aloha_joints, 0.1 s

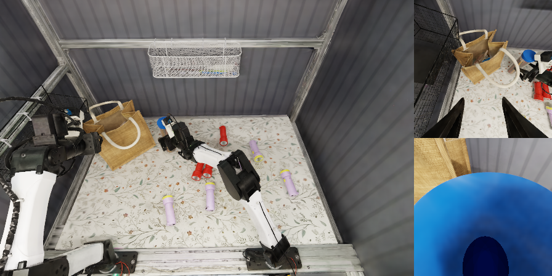R joints 39 134 102 8 0 0, 515 119 127, 70 58 -40, 64 -77 0, 90. L joints 6 68 86 -59 1 0, 320 336 333, 75 7 -66, 9 -100 0, 59. Camera -124 -66 872, 64 0 -77, -2 -100 -1
[0.101, 1.193, 1.508, -1.031, 0.014, 0.002, 0.65, 0.681, 2.345, 1.789, 0.147, 0.000, -0.007, 0.99]

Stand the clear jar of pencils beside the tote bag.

[0.101, 1.193, 1.508, -1.031, 0.014, 0.002, 0.66, 0.681, 2.146, 1.541, 0.267, 0.009, -0.005, 1.00]
